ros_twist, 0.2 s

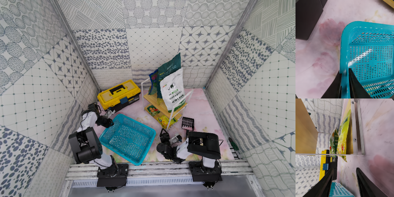R 235 -55 57, 96 4 -26, -25 -21 -94, 53. L 299 346 97, 23 -34 -91, -48 -86 20, 17. Camera -107 66 894, 63 -1 -78, -3 -100 -1

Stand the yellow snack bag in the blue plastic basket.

right_twist: {linear: {x: -0.001, y: -0.006, z: -0.004}, angular: {x: -0.03, y: 0.00, z: -0.01}}
right_gripper: {position: 0.053}
left_twist: {linear: {x: 0.000, y: 0.000, z: 0.000}, angular: {x: 0.00, y: 0.00, z: 0.00}}
left_gripper: {position: 0.002}
